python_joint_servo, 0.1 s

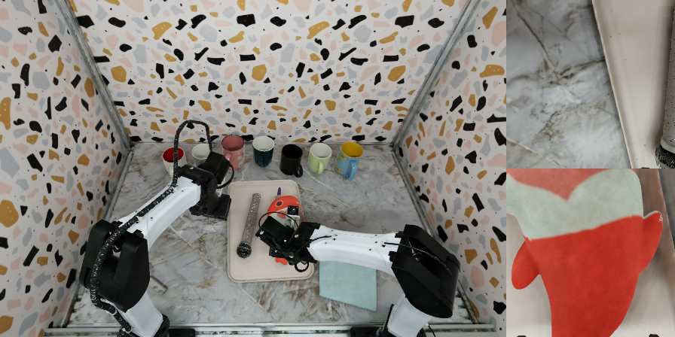R joints 56 100 61 -37 26 60, 255 -56 68, 49 -6 -87, -12 -99 0, 67. L joints -24 96 76 -57 -3 -12, 328 169 136, 24 -5 -97, -20 -98 0, 59. Camera -120 64 882, 64 -2 -77, -1 -100 1
right.servo_j([0.975, 1.742, 1.061, -0.646, 0.456, 1.044])
right.gripper.move(0.067)
left.servo_j([-0.422, 1.672, 1.330, -0.987, -0.061, -0.210])
left.gripper.move(0.059)

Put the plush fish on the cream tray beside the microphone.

right.servo_j([0.969, 1.561, 1.018, -0.775, 0.452, 1.025])
right.gripper.move(0.068)
